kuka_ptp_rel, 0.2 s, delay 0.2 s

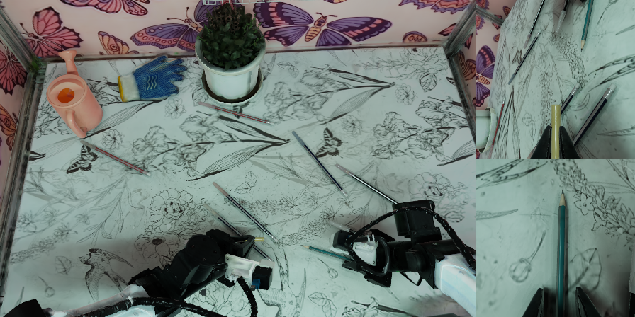R joints 5 70 21 -27 -32 -62, 178 -198 14, 16 55 -82, 95 -31 -2, 31. L joints -52 80 20 28 2 58, 212 17 70, 49 -70 -53, -71 3 -70, 8. Camera 21 38 893, 42 -1 -91, -5 -100 -1

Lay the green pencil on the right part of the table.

R: PTP_REL {A1 -0.17, A2 0.00, A3 -0.02, A4 -0.05, A5 -0.05, A6 -0.19}
R: GRIP(31.6)
L: GRIP(0.0)
